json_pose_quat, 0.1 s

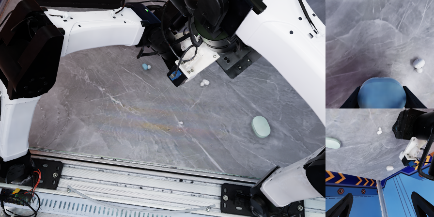R 256 -149 266, 48 -21 -85, 67 71 20, 88. L 361 -73 47, 25 -40 -88, -84 -54 0, 59. Camera -99 -70 701, 42 5 -91, 13 -99 0
{"right": {"position": [0.256, -0.149, 0.266], "rotation": [0.271, 0.380, 0.885, -0.003], "gripper": 0.088}, "left": {"position": [0.361, -0.073, 0.047], "rotation": [0.116, 0.852, -0.463, 0.213], "gripper": 0.059}}

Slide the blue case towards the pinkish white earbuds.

{"left": {"position": [0.357, -0.070, 0.024], "rotation": [0.104, 0.860, -0.459, 0.199], "gripper": 0.053}}
